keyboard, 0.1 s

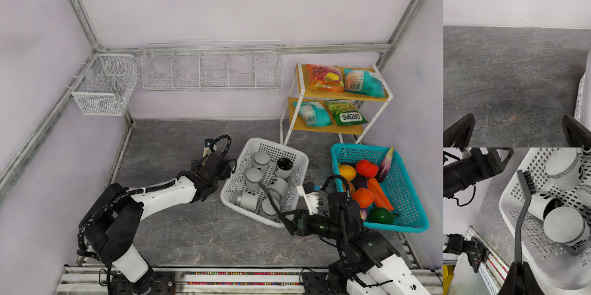R 182 689 281, -75 49 44, 65 69 34, 8. L -48 712 503, 0 56 83, 100 -1 0, 93. Camera 852, -1 78 63, 100 2 0

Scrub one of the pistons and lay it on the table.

R> d3 f8 s1 k3 x8 L> d8 r1 s1 k1 x5
